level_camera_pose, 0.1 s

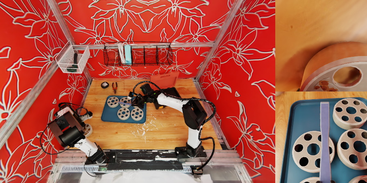R -53 728 471, -76 64 9, 12 0 99, 12. L -449 834 335, 0 100 0, 73 0 -68, 41. Camera 865, -2 77 64, 100 2 0
R487682368424564509512500599012 L388708334500600500573500432041

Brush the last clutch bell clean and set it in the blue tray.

R487682368424564509512500599000 L388701334500600500573500432020
